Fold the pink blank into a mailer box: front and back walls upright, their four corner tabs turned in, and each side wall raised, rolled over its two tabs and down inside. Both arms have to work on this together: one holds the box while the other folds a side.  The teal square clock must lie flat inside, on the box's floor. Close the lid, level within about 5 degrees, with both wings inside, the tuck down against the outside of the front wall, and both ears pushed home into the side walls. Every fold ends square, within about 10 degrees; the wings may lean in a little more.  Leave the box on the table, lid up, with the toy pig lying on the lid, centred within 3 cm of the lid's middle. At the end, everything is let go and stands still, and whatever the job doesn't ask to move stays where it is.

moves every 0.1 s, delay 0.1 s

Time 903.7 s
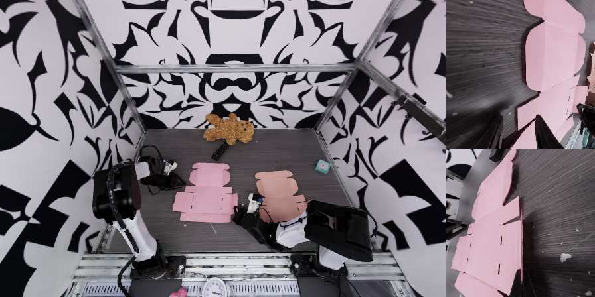C551 R517693320453550572572570498001 L455693351569570516572431492036

L521505492497500498500
L521505492
L520505491497499501500
L518505492497499502500
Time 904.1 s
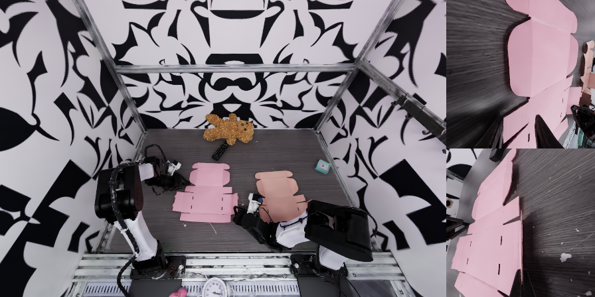C551 R518693320453551572572570498001 L461692351572567516569428492035

L517503491497499503500
R498499500 L520501490496499502500
R497498500 L521497486496500501500
R496498500 L522493483495500499500
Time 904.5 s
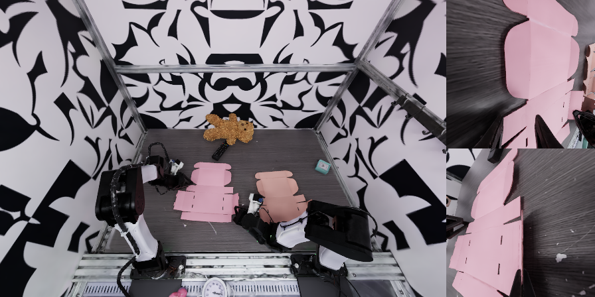C551 R518694320454551573573569498001 L463693352569570519572431491036

R496498500 L524490480494501497500
R496498500 L526486478493502495500
R496498500 L529483478493502493500
R496498499 L532481476493503491500
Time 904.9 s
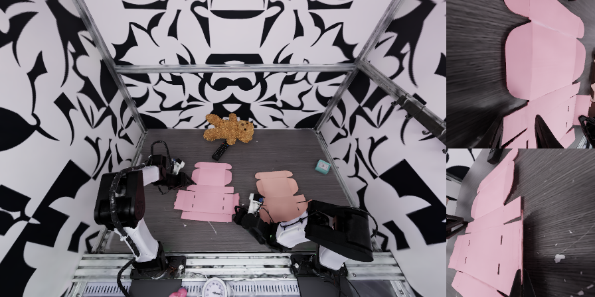C551 R519694320455551573573568497001 L464692352563575522577437492036

R495498499 L531483475493503490500
R495498499 L529486475492504489500
R496499499 L513483478492504490500
L486476492497500494500
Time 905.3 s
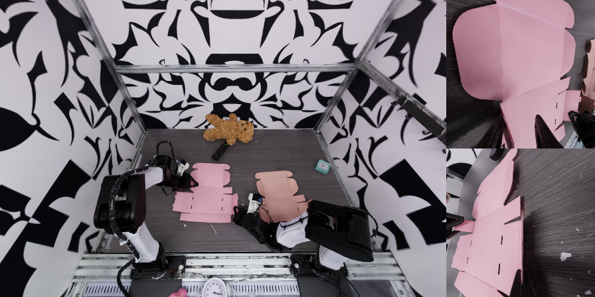C551 R517693319451551571571570499001 L472690347568572514573432493036

R502500502 L472473487500499496500
R503501502 L469472479502500497500
R503501502 L480477476502502498500
R503502502 L485482468501503498500
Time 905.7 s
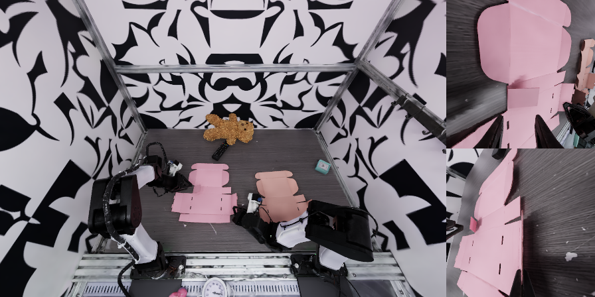C551 R516693319451550571571571499001 L462685345568571516573431496036

R504502501 L487488460500503497500
R504502501 L484491454500502497500
R504503501 L487495452500502497500
R503503501 L492500451501503498500
